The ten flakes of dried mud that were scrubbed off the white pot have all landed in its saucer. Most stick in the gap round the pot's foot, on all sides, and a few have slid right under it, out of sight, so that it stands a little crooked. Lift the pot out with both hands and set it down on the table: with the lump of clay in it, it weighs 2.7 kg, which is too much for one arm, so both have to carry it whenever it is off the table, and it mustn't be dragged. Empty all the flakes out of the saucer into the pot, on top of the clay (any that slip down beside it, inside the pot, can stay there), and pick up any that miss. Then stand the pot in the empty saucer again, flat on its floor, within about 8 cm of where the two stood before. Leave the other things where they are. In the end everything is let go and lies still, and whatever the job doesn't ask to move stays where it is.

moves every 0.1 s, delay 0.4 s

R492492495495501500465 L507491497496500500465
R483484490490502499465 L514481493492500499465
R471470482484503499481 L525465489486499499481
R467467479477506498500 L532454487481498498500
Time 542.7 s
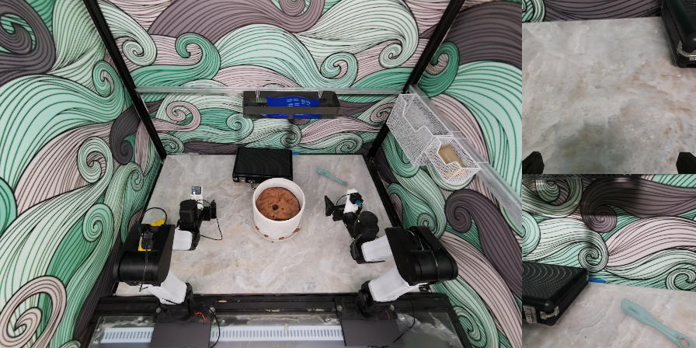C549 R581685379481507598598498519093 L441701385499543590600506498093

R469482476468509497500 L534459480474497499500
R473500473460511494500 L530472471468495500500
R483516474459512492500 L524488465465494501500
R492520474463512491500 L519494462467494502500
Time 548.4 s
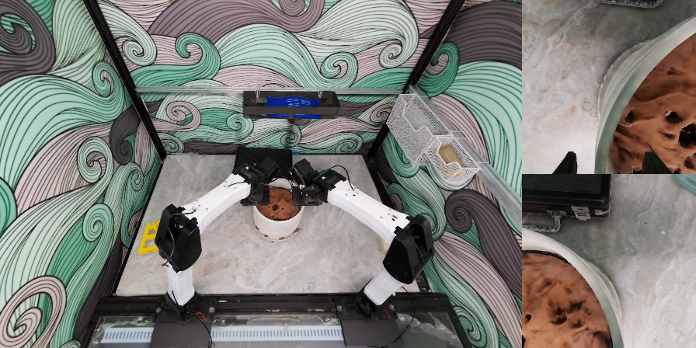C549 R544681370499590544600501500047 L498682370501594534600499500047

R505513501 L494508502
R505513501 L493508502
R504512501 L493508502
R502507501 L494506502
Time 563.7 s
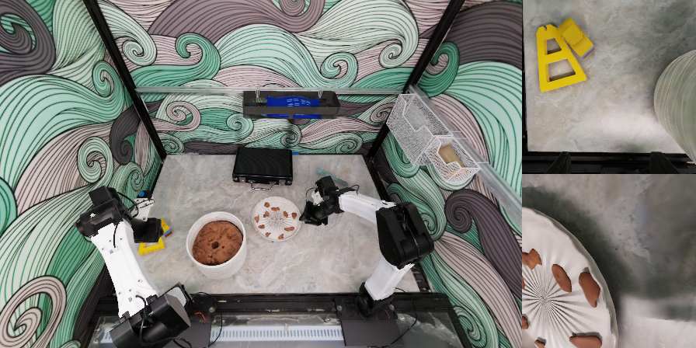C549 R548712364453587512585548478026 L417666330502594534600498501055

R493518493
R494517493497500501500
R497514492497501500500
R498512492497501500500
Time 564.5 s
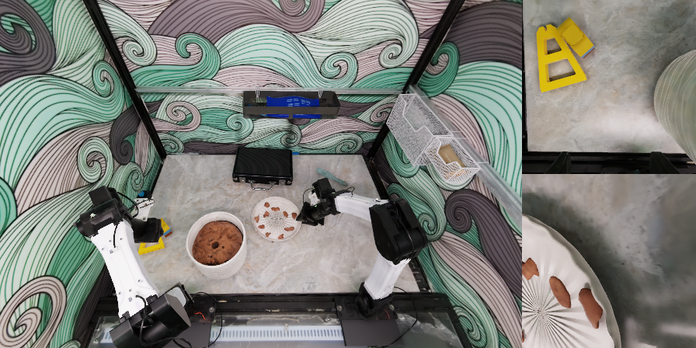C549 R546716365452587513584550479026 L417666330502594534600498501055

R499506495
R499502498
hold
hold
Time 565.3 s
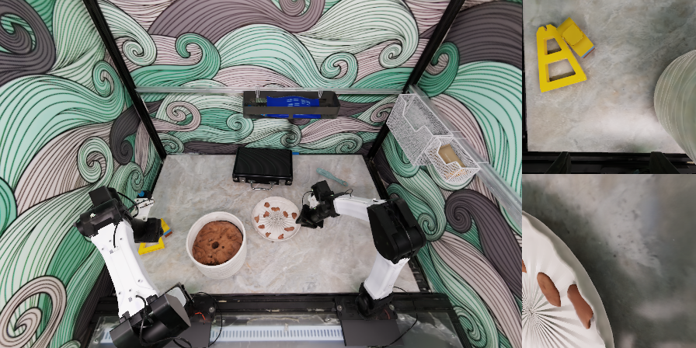C549 R545719363452587511584549478026 L417666330501594534600498501055

R500500500500500500491
R502501500
R502501500
R502501500
R502501500
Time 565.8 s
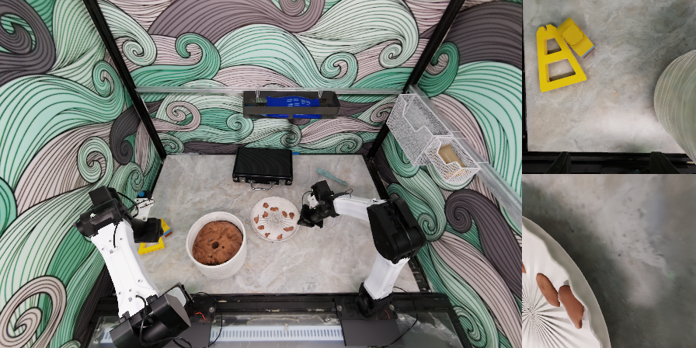C549 R545718364451586511584550478002 L417666330501594534600498501055

R502501500
R502501500
R502501500
R501494500
R500487500
R499475500
R497462501
R495453501502501500498
R493448502503501502499
R492457504504501503498
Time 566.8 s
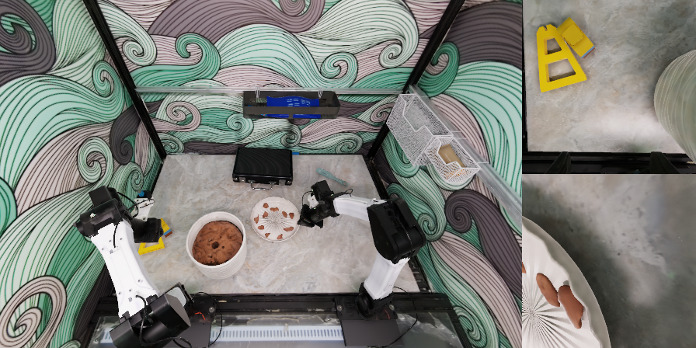C549 R545718363451587510584550477002 L417666330501594534600498501055

R493469504503501504498
R495480503503501504499
R495482504503501504499
R494482506504501504499
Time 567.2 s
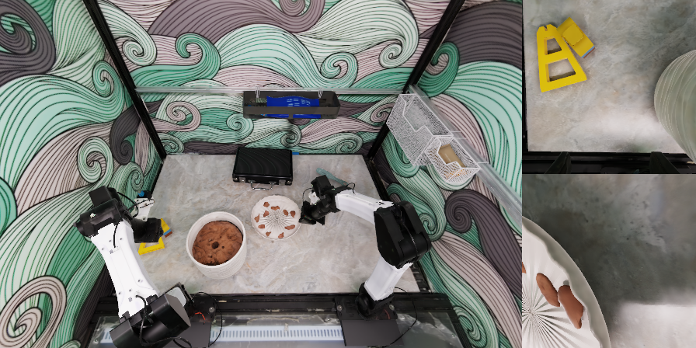C549 R545710362455589508586546477002 L417666330501594534600498501055

R493482507504501504499
R493482507504501504499
R494485507504501504499
R495491504502500503499
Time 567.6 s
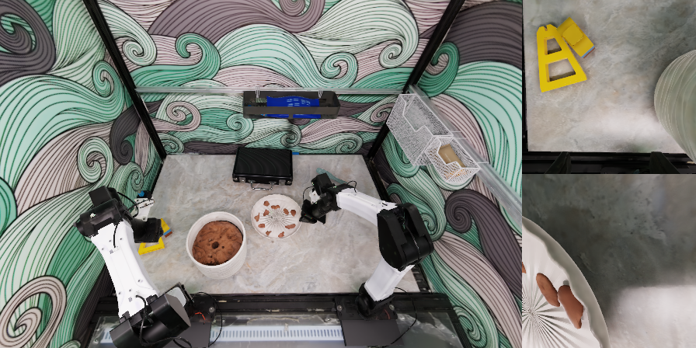C549 R545708361455589507586545476002 L417666330501594534600498501055

R497497501
R497499501
R498500500
hold
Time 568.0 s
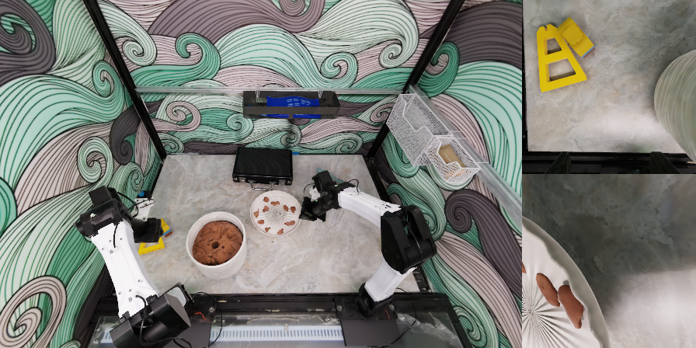C549 R544704363454588511585547476002 L417666330501594534600498501055

hold
hold
hold
hold
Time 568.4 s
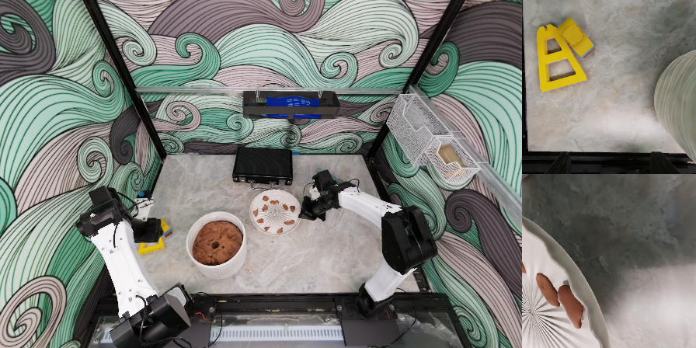C549 R544703363452587511584549476002 L417666330501594534600498501055

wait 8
R499490500
R497478499
R495458498500501500499
R494446494
R490437488499503499499
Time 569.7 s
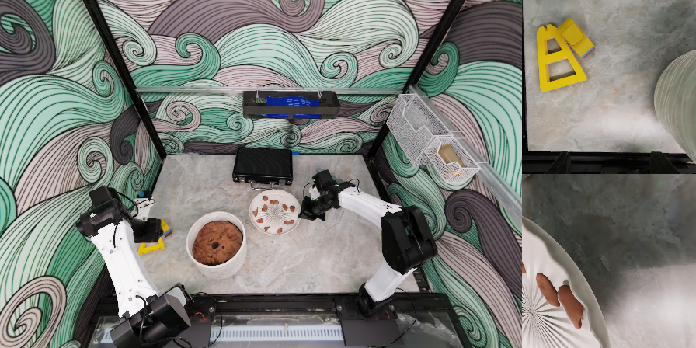C549 R543703363452587511584549477002 L417666330501594534600498501055

R488432484499504498499
R479438478500505496499
R474446476500507494499
R470465476501508493499
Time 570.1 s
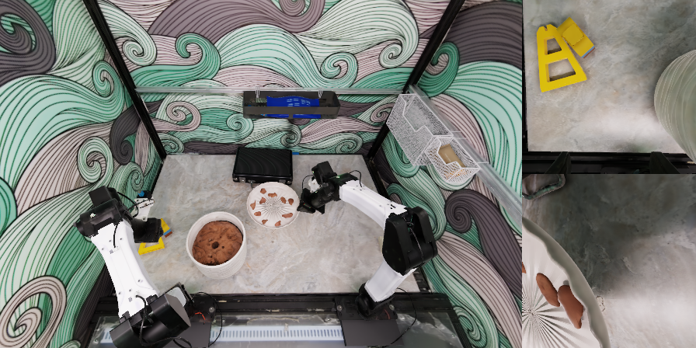C549 R540691366451586513583551478002 L417666330501594534600498501055

R471480479501510492499
R479492486502511492499
R478498491504512492499
R475500496506512492499
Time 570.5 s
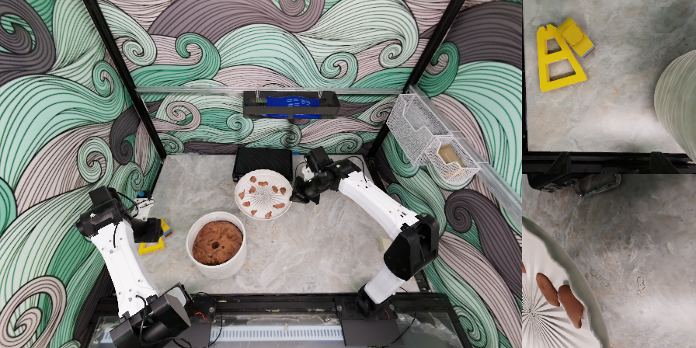C549 R529670363450585516583553481002 L417666330501594534600498501055

R479502500505511493499
R480498502510510493499
R482494504514509492499
R487489507518508491499
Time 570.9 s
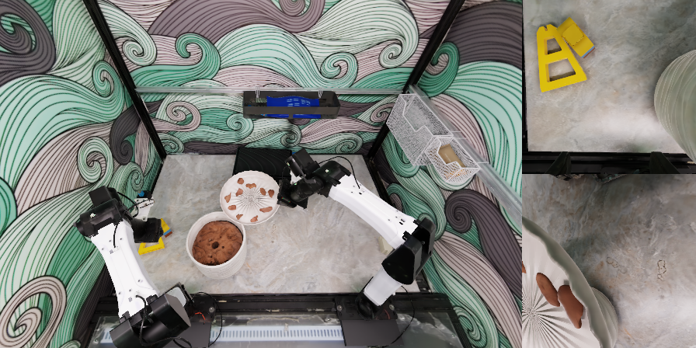C549 R517666356454587520585549480002 L417666330501594534600498501055

R489486508520505491499
R497487511520505490499
R501486513521505490499
R502486513521504489499
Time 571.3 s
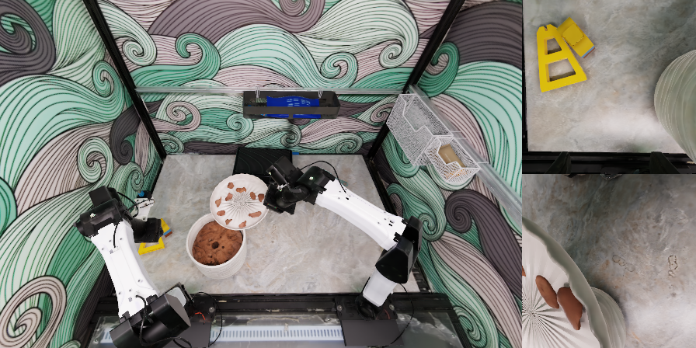C549 R510666352459588524587545480002 L417666330501594534600498501055

R502487511522503489499
R501486510522502489499
R502485510523502490499
R501484509524502490499
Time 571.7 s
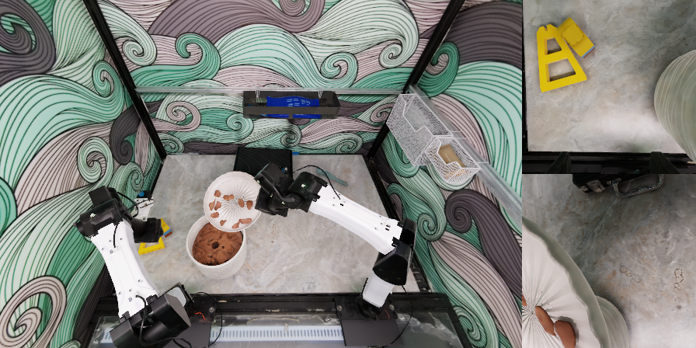C549 R504662351466586538591541489002 L417666330501594534600498501055

R501483509524502491499
R501483507525502491499
R502484506525502490499
R503484505525502490499
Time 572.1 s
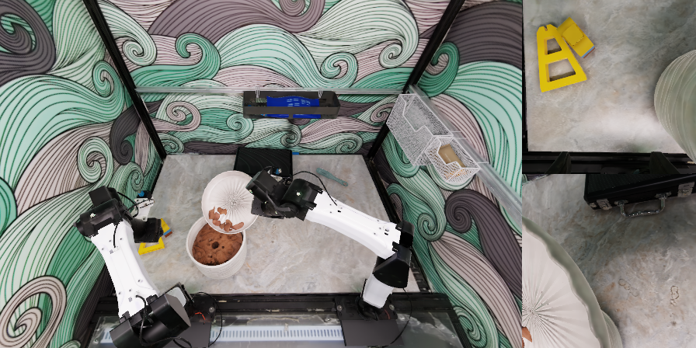C549 R502660350471582550594534499002 L417666330501594534600498501055

R503481503526503491499
R503479502527503492499
R504477500528503492499
R504475499530503493499
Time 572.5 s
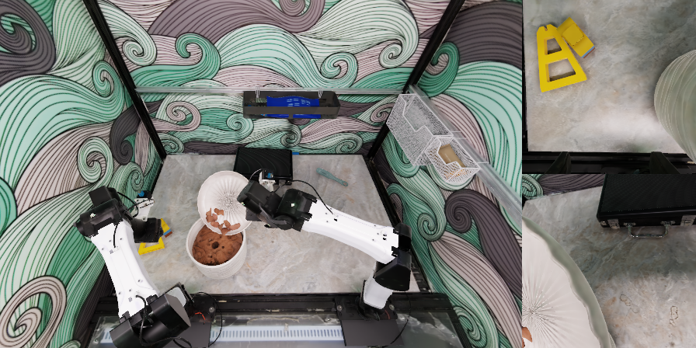C549 R499658349474574562596526509002 L417666330501594534600498501055

R504471497531503494499
R504468495533502495499
R504465494533503497499
R508467499527505499499
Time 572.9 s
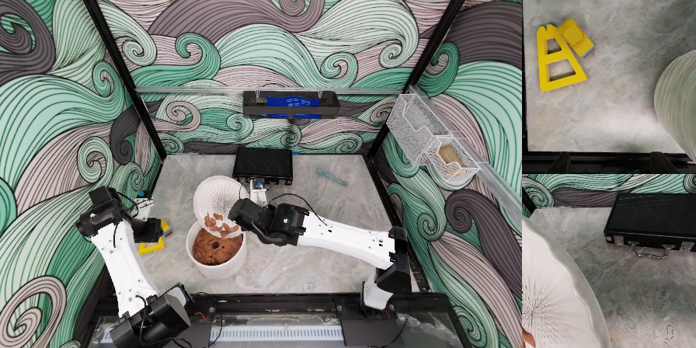C549 R496657346477565572597515518002 L417666330501594534600498501055

R509467499525505501499
R510470499524506501499
R511473497523505501499
R509474496519506502499
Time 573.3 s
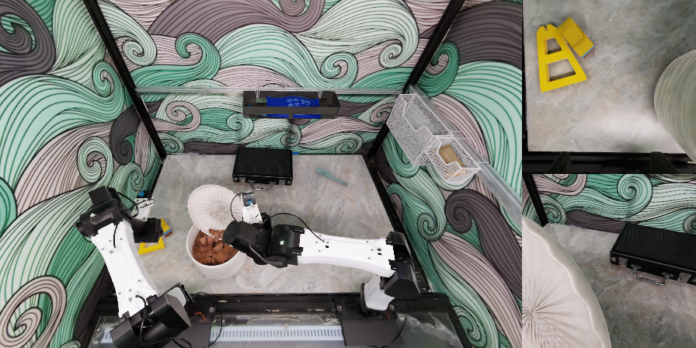C549 R492656341476547585596499528002 L417666330501594534600498501055

R510475498517506502499
R512474498516507503499
R513478496516506502498
R512479495516506502499
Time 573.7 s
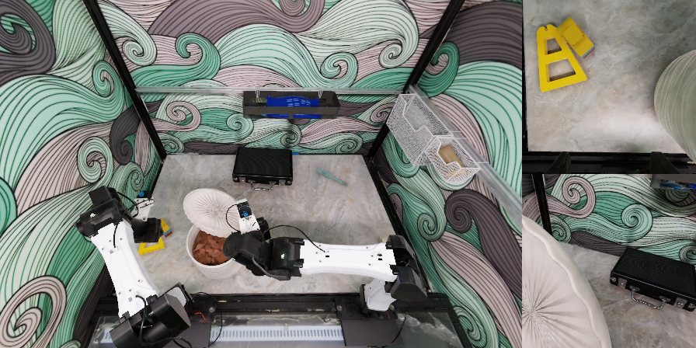C549 R490653339474533591594490531002 L417666330501594534600498501055

R513479497513506504498
R514479500510507505499
R516479502507508506498
R517482502505508506498
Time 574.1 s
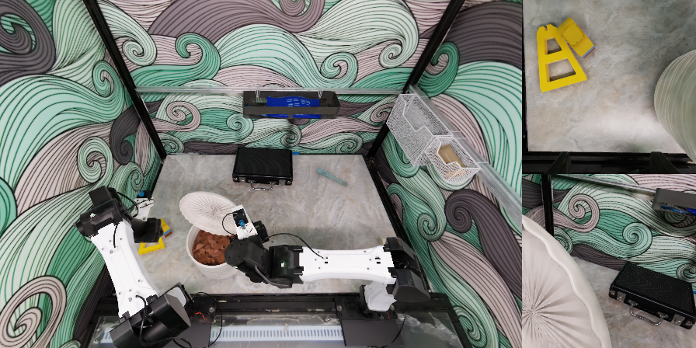C549 R489651338472525593594485532002 L417666330501594534600498501055

R517485501504507505499
R517486501503507505499
R515488501503506505499
R511493501502505503499
